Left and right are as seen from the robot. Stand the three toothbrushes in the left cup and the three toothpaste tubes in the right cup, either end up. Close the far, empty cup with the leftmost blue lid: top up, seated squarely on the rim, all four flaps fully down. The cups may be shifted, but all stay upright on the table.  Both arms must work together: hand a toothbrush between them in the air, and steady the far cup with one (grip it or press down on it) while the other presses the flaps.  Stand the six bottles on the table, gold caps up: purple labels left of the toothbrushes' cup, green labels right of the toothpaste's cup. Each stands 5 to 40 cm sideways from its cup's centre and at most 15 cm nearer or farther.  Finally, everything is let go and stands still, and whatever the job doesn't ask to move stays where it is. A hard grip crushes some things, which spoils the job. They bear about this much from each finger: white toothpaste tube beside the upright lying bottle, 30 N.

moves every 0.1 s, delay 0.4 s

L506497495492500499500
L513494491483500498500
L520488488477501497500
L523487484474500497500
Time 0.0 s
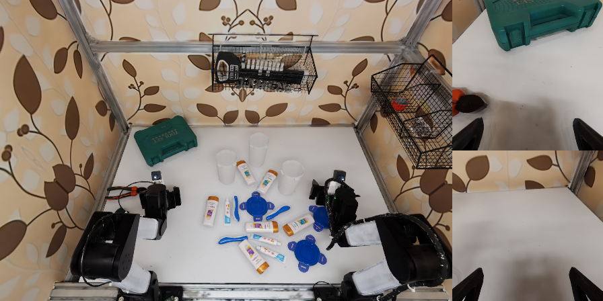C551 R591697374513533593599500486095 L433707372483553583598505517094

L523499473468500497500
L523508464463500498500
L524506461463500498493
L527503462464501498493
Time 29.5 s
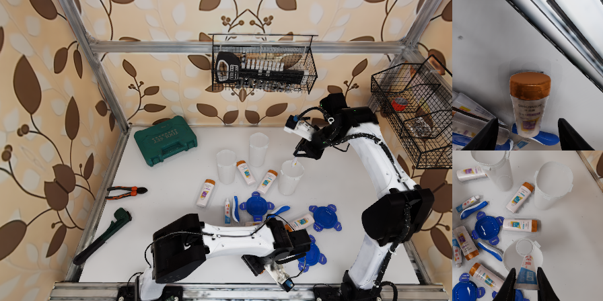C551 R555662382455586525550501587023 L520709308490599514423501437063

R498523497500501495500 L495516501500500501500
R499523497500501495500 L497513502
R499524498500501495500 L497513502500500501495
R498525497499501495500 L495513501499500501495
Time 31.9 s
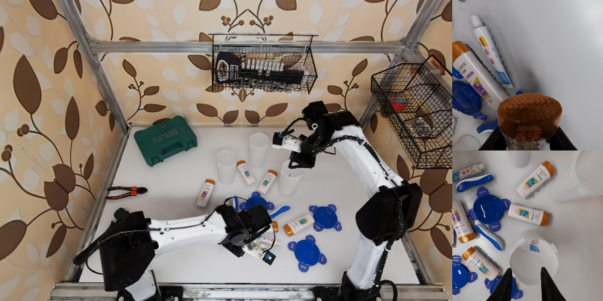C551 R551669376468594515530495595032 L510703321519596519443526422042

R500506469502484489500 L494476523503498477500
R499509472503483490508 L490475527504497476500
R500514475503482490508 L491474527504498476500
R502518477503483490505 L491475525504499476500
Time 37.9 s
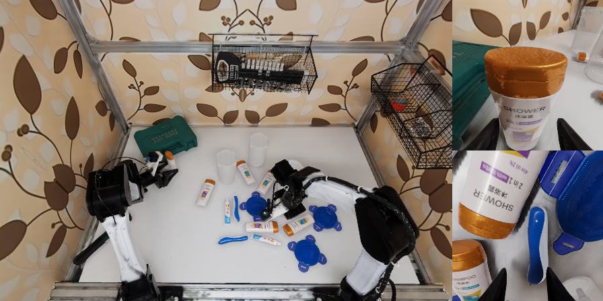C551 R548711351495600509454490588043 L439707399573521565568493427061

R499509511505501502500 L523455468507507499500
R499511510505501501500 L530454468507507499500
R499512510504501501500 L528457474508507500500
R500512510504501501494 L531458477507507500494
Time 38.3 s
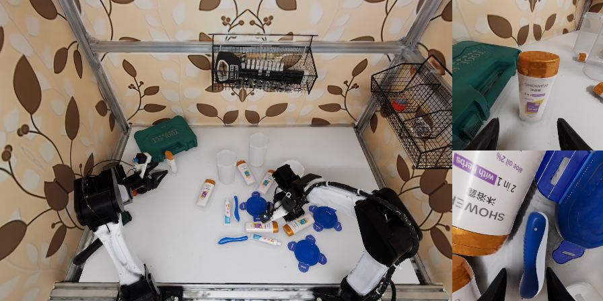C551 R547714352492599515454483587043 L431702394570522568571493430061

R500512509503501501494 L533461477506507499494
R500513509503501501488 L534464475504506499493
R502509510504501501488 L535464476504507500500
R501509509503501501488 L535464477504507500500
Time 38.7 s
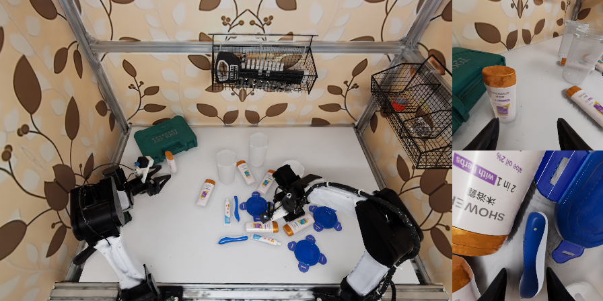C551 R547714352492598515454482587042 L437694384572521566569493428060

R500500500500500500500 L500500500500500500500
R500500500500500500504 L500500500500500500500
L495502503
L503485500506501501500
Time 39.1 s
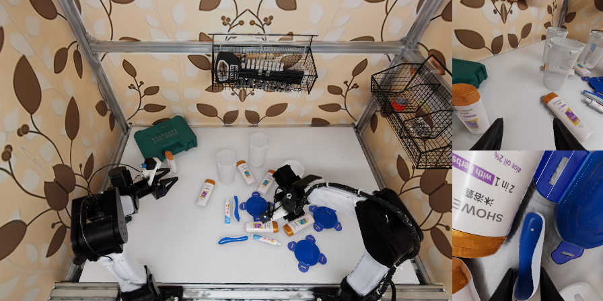C551 R547715353491598516454482587027 L448688377576521561564491424052

R501501499 L504479501509502502500
R501501499 L504479501509502502500
R501501499499500500494 L504479501509503501494
R501502499499500500494 L504479500509503501494
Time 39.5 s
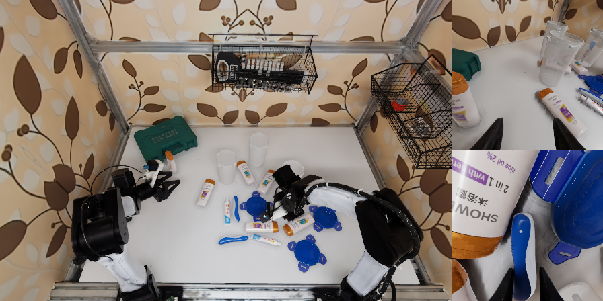C551 R547715353491598517454481587028 L448692376576525561565485425052

R501502499499500500488 L503480500508503501492
R501502499500500499488 L503484500507502501495
R503502498499501499488 L503491499504502500500
R504502496498501498494 L502497499
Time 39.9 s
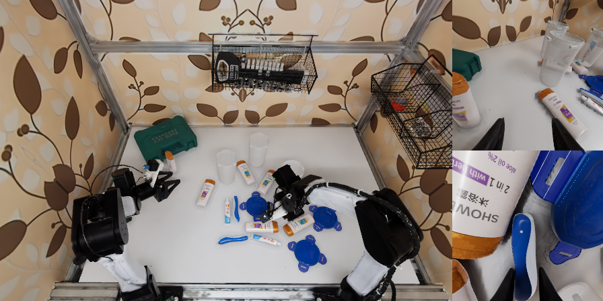C551 R547715353491598517454481587025 L448692376575524561565486425048

R504492494498504498494 L501501498
R504482492498506499494 L501503497497501499500
R497474486495506503504 L507497493497503499500
R487467484495505508500 L513491489496505498500
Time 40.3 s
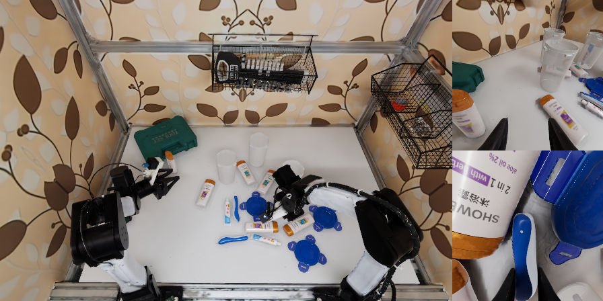C551 R547715353491598517454481587024 L449687377576521562564492424042

R472457486494506516500 L526481482498508499500
R462451487492507522500 L536474478500510500500
R461452494491507523500 L539477475500510501500
R463455498490507522500 L538485475498509501500
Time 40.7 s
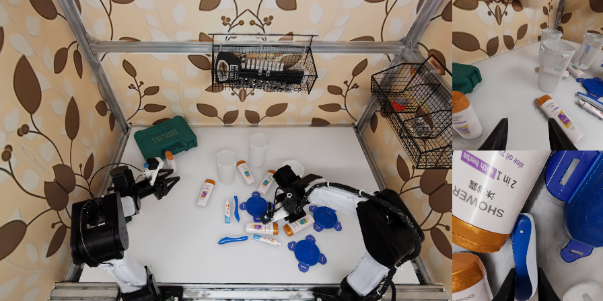C551 R548713349492599511456487589024 L450686376577521560563491422042

R468461501491506519500 L532493478495507501500
R470465505491506518500 L530497479494506501500
R472469508491506516500 L530497480495505502500
R474472511491506515500 L529497481495504503500
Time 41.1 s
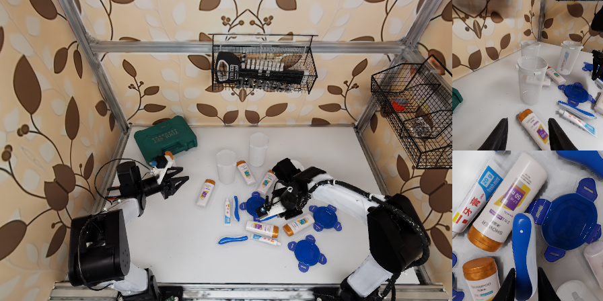C551 R539702347476597504463487592024 L462676369584519551553496415042

R475472513492506515500 L529495482496505504500
R476471513492506516500 L529494483497505504500
R476471513492506516500 L529492485498505505500
R477472512492505515500 L528489488500505505500
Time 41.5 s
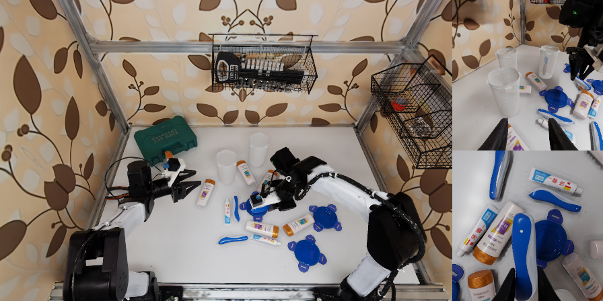C551 R530693349461592498468489594024 L474671362589519541542497409042

R478473510493505514500 L524487492502504505500
R481476508493504513500 L519489495502503504500
R484479506494504511500 L515493497501502504500
R487481506495504510500 L511494500501501504500
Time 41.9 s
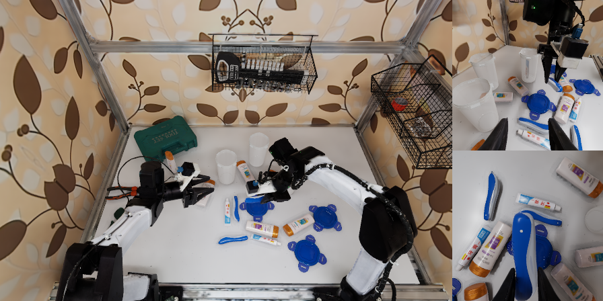C551 R524687353450586493474492596024 L485668354593521530531498405042

R487482506496504509500 L510495501501500504500
R487482506496504509500 L508496503501499503500
R488483506497503508500 L507497503501499503500
R488484506497503508500 L506497504501499503500
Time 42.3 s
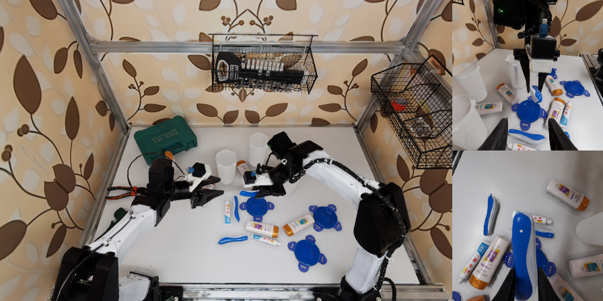C551 R519683354441580489477496597024 L493664349595522523523500403042

R488484506498503508500 L507497505501499503500
R488483507498503508500 L507497505501499503500
R489484507499503508500 L506499506501499503500
R491485507500502507500 L503501507500498503500
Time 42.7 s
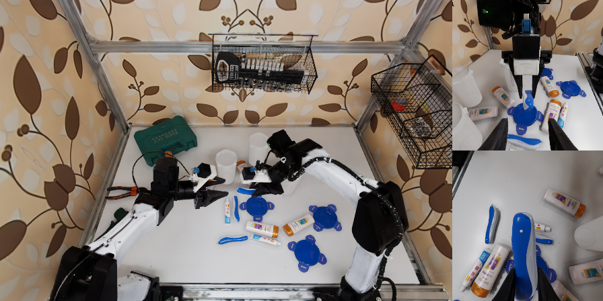C551 R517681355437577487479499598024 L496663348595523520520501402042

R493487506500502505500 L501503508500497503500
R494489507501501505500 L500504508499497503500
R494489507501501504500 L499504508499497503500
R494490507502501504500 L499504508499497503500
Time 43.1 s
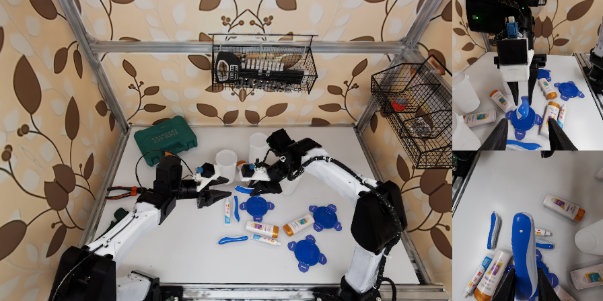C551 R515679355434574485481502598024 L498661347596523517517503402042

R496491506502501503500 L499503508499497502500
R498494504 L499503507499497502500
R499496503 L499503505
R499497502 L500501503
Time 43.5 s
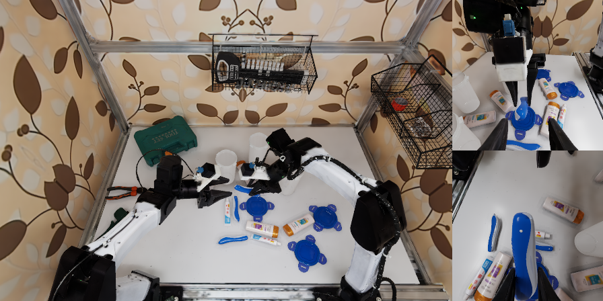C551 R514678355433573485481502598024 L499661347596524517517503402042

hold
hold
hold
hold
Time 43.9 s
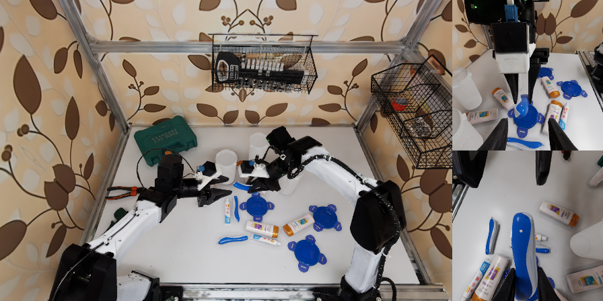C551 R513677356431571486482501598024 L498662349595526519519503402042

L504501506498499498500
R500499499 L509503512496498497500
L515505516496497497500
L519505516497497497500
L520502511500498497494
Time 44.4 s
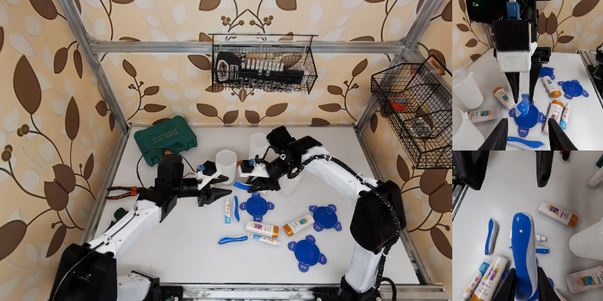C551 R513676356431571487482501598024 L498662349594526520520503402042

L520500508501499498494
L513498505502499498488
L507496503501500499488
L502496503501499499488
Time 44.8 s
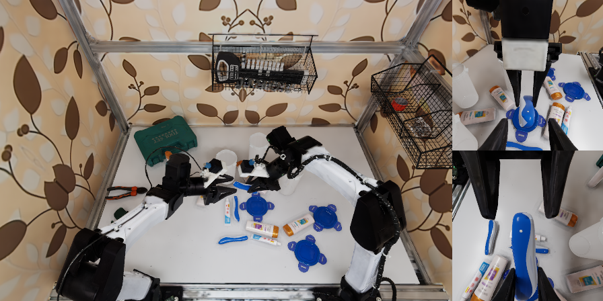C551 R513676356431571487482501598024 L503666352594527519521496402041

L501496502501500499488
L500498501500500499488
L501498500500500499489
L501498500500500499490
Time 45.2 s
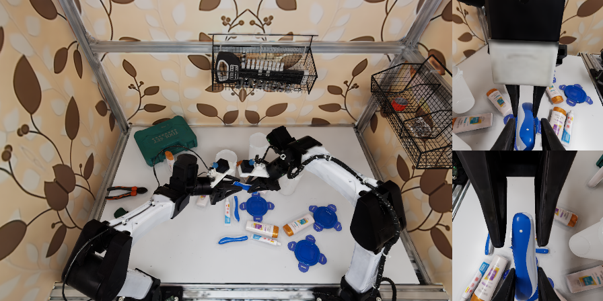C551 R513676356431571487482501598024 L507667353595526519520496402025

L501499499500500499494
R500499500500501501524 L501498500500500499494
R500499500500501501524 L501498499500500499494
R500499500500501501516 L500499500500501499504
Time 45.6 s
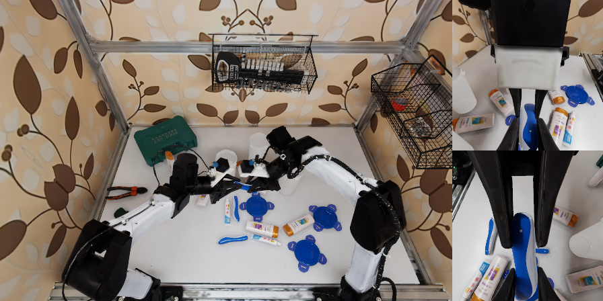C551 R513676356431571486482501598024 L507667353594526520521497402019

L500499500
R501500498
R501500498
R502502495499499499500 L499501497
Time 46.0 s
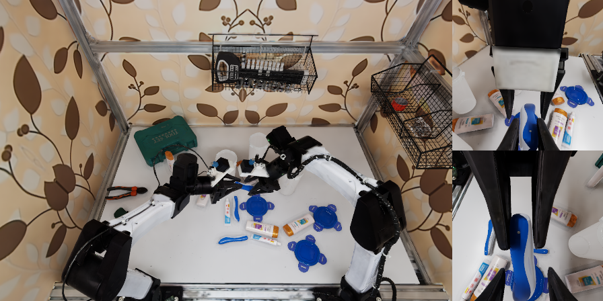C551 R513676357431571487482501598046 L507667353595526520521496402019

R502503494498498499500 L499503495498502500500
R510496495498498498500 L491492492499503499500
R519488497498499498500 L483481489500504497500
R518487500500501497500 L470476493503503494500
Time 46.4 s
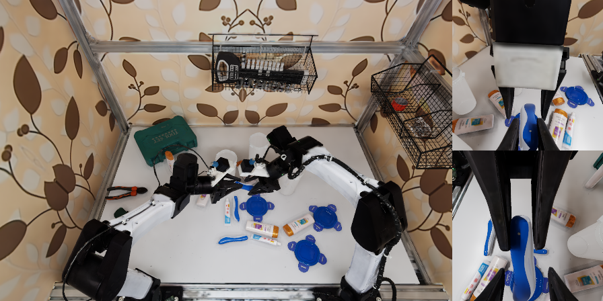C551 R513676357430571488483500598047 L508666353595526519521496402019

R513487503504502497500 L462472497507502491500
R506491502505501497500 L469480497507502493500
R500504496505502492500 L476497505503500497500
R496517491505503488500 L480509515499498501500
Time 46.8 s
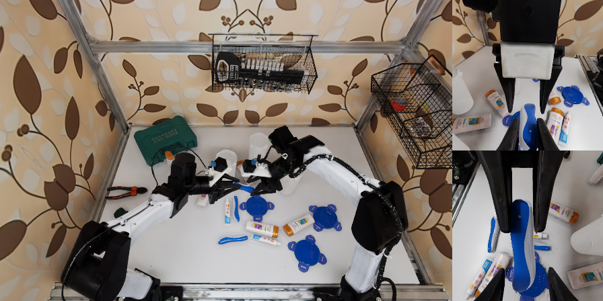C551 R516675356432572486483503599047 L505665353595524518519495402019

R494524487504504486500 L482513520498497503500
R492528485504504485494 L488509532498495507500
R492529486504505485494 L496501535498495510500
R492530485504505485495 L500496541499494512500
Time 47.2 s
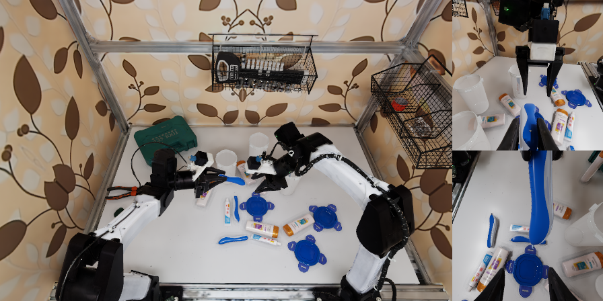C551 R518673356433574491486500599047 L495659356596517521522499402019

R494524489504505488500 L498502532498494512500
R495524487504504488500 L499506526494494514500
R494526484504503487500 L501506522491495515500
R492529477503502486500 L504500524491495517500
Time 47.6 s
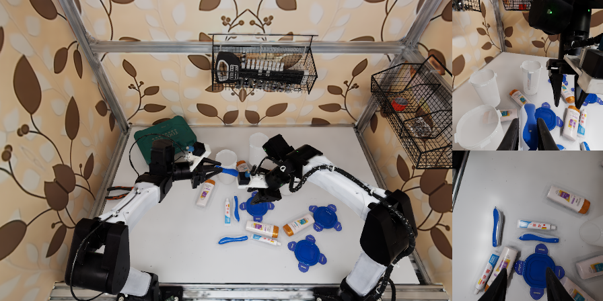C551 R515681348443582492486500599042 L492658366594521525526500403019

R495524483503501489500 L502503515492496514500
R496524485503501489500 L500507510490496515500
R496525486503502489500 L498511507488495516500
R495526485503501488500 L499508509489496516500
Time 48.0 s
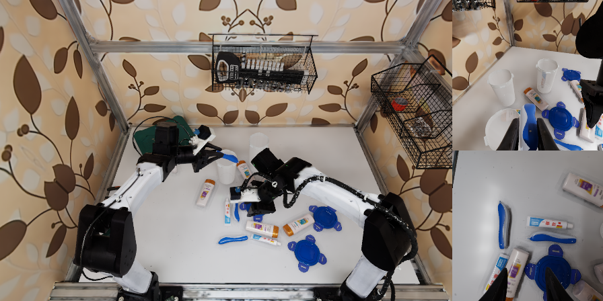C551 R512688341453588494487500599041 L493654378591531529530502405019

R494526484502500489500 L499508505491496514500
R497526491501501489500 L497510503490496515500
R500528496501502490500 L496511502490496516500
R501529498501502490500 L496510503491497515500
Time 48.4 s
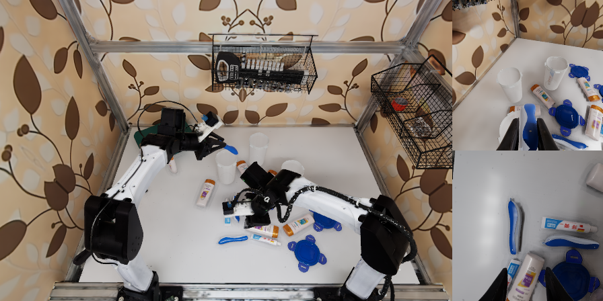C551 R510694333462592494486500599041 L494650384585542531533502406019

R501526498501501491500 L495511500491497514500
R500523498501501492500 L494513498491497513500
R501520500501500493500 L494514499491497515500
R502517501500500494500 L494514500491497517500
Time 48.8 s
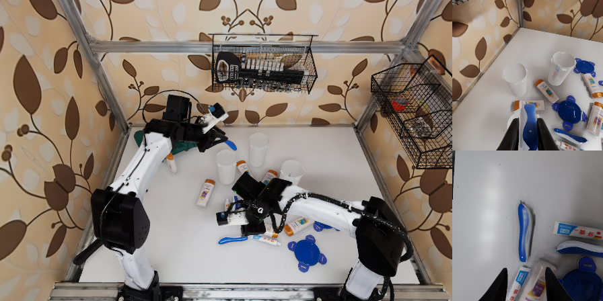C551 R508698329467594495485500599041 L495648388579552532536502407019

R503516501500500494500 L493515501491497519500
R503515501500500494500 L492516497491497516500
R503514501500500494500 L491518492492498512500
R503514501500500495500 L491518489492499509500
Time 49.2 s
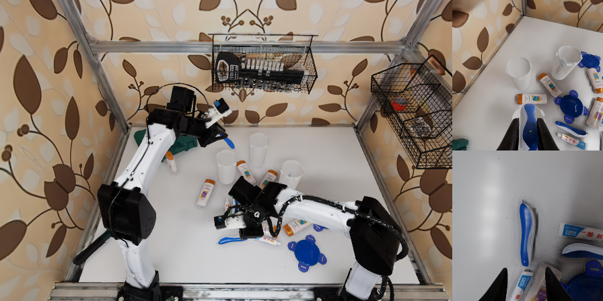C551 R507700328470595496485500599041 L495647390573561531538502408019

R502511501500500496500 L493514491494500506500
R501505501 L495511493496500505500
L496509495497500504500
L497508496497500503500
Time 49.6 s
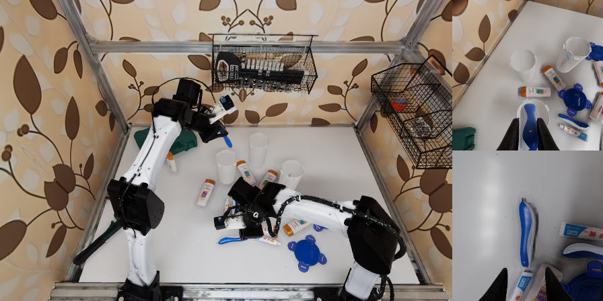C551 R507702328472596495485500599041 L495648392565569531540503408019

L499506497498500502500
L500504499
L501503500
L500502500
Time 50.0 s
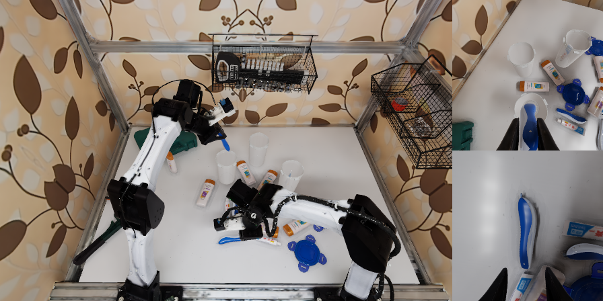C551 R508704328475597496486501599041 L494650390563572529541502409019

hold
hold
hold
R496506501501499501500 L501513504500499503500
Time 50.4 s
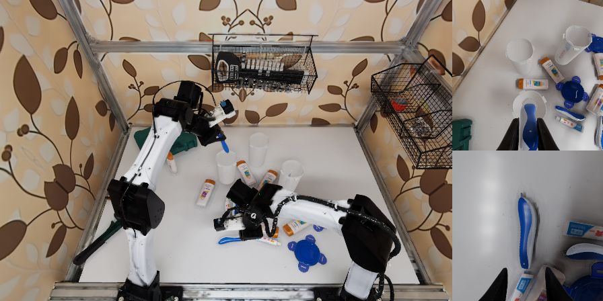C551 R508704328475597496485501599041 L493651390562574528540501409019

R492512502502498503500 L502526508500498506500
R492518501502498503500 L505537509499498509500
R495521500 L507542510498498510500
R498518499 L506533510499498508500
R499517499 L506534509499498508500
R500517499501499500500 L505535508499498508500
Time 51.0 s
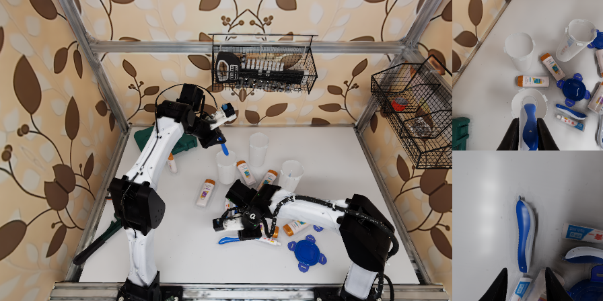C551 R507706329474596497485500599041 L494656390559577527541500409019

R501515498 L505529507499498506500
R502514498 L506529506498498506500
R503513498500499499500 L505528506498498505500
R503512498 L505527506498498505500
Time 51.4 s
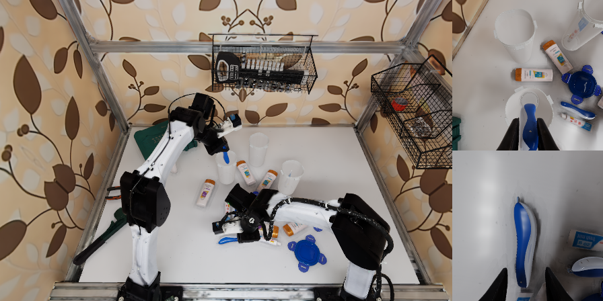C551 R506711328473596497485499599041 L496669391551583523540501409019

R504513498 L505527505498498505500
R505510498499500499494 L505526504498498505500
R505509498499500499494 L504525503498498504500
R505509498500500498488 L503515502498499503514
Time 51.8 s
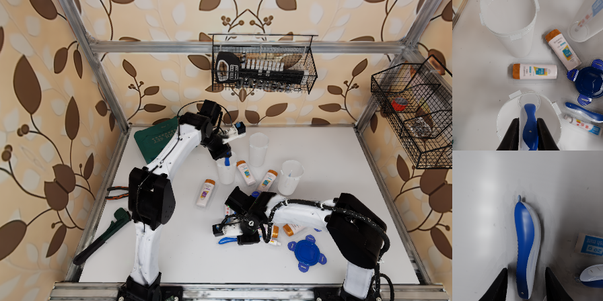C551 R506714328474596497484499599041 L498678392546587521540501408019

R505509498500500498488 L501507502499499501509
R508510496499500497488 L499501500499498501505
R512511495498500495488 L498498498498498501500
R507494494497498498488 L496488494497498501500
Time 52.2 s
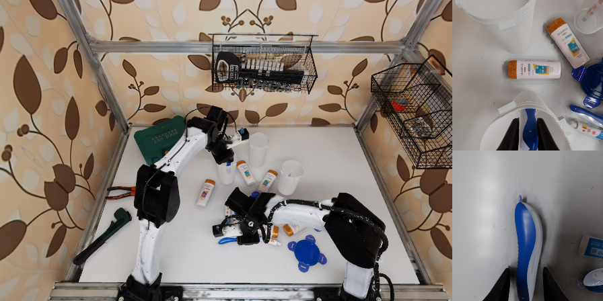C551 R506715328474596496484500599033 L500686392541589518539500408021

R501476494497497501489 L494478491495499502500
R497461500496496509494 L496466494497499500500
R491447507497495519494 L499460496499500499500
R490443516497495526494 L500458497502504493500
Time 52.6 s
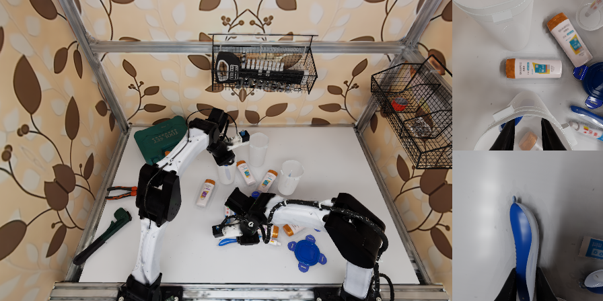C551 R506715327473596496484500599020 L500688391540590516539499408028

R489443525498496530504 L503458498504507487500
R489453526499496528500 L495463487504510483500
R488462523499495526500 L485461478506510481500
R488466519501495523500 L480457474508509481500
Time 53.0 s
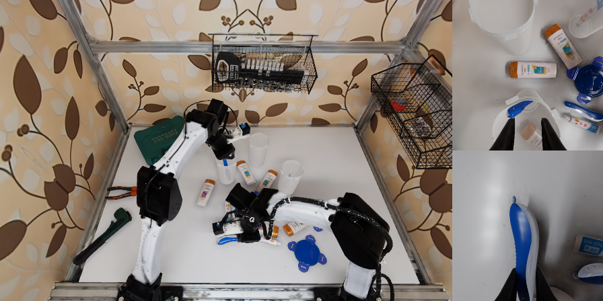C551 R505709328468594491483503598020 L500677392541589518539501408028

R487468518501495523500 L482450472512509480507
R488470519502496522500 L486452471513509480507
R489471520501497522500 L484462466510510481505
R490475516502497518500 L489470475508508485500
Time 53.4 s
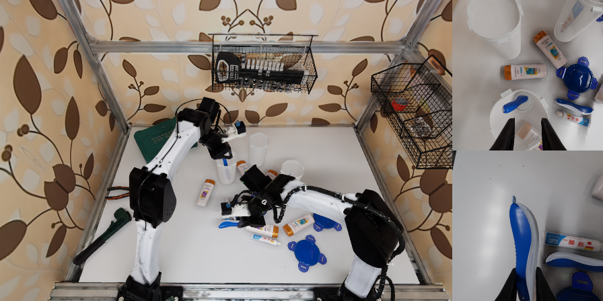C551 R505700336449585488484504599020 L497673387551585513533495406028

R490478515501497518500 L489475474508507485513
R490479516501497518500 L489480469508506485513
R491480519500497519500 L484482459507506484507
R493483516501497515500 L489477472508504486500
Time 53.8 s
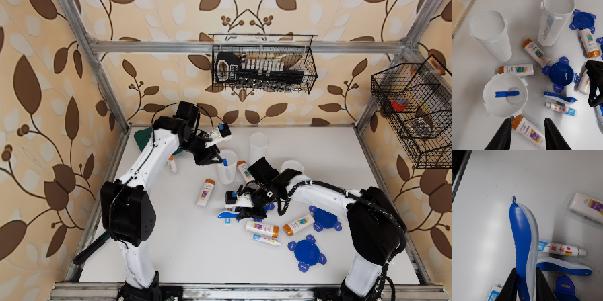C551 R504695342436576487484503599020 L490665378564575515527497404035

R493482515501497516500 L495482475508505486500
R492480514502497516500 L500491476507505487500
R492480515501497516500 L499500472505505487500
R494482514501497515500 L498496476505504488500
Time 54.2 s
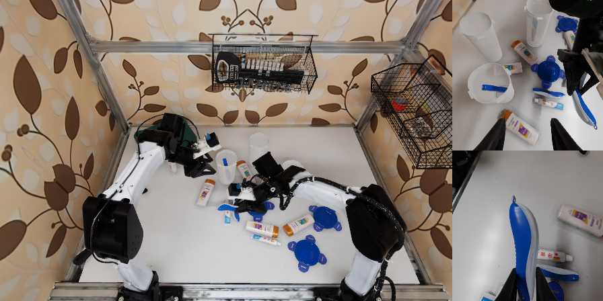C551 R503693346428568486484503599020 L484665368572568515524496403047

R495484512501498513500 L499489484507503489500
R495483510501498513500 L502488489507503490500
R495483509501498512500 L504490490506503491500
R496486509500498511500 L504492490505503492500
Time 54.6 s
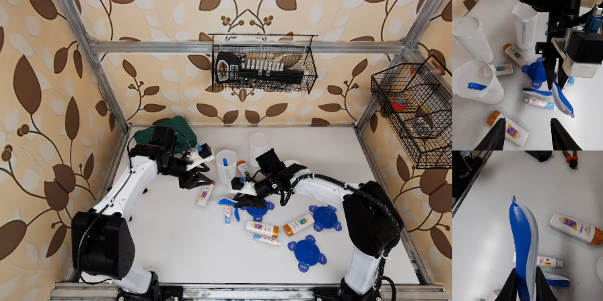C551 R502691350421560485484503599020 L482667360578562513521495402047

R497487509500498510500 L504491491505502493500
R497487509500498510500 L503490491505502493500
R497485509501499510500 L503490492505502493500
R497484509501499511500 L504491491504502493500
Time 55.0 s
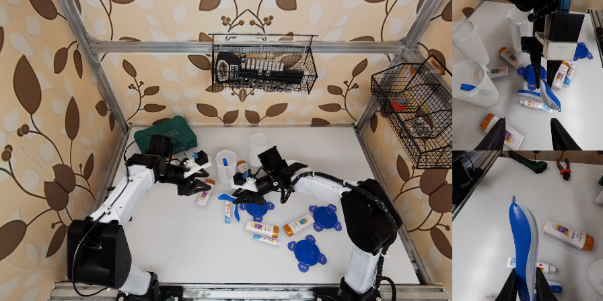C551 R501689353417553485483501599020 L482669356581557513519497402047

R497486508501499509500 L503490493503502494500
R498489505501499507500 L503488495503501494500
R499491503500499506500 L503486496503501495500
R499491502501498505500 L502487496503501495500
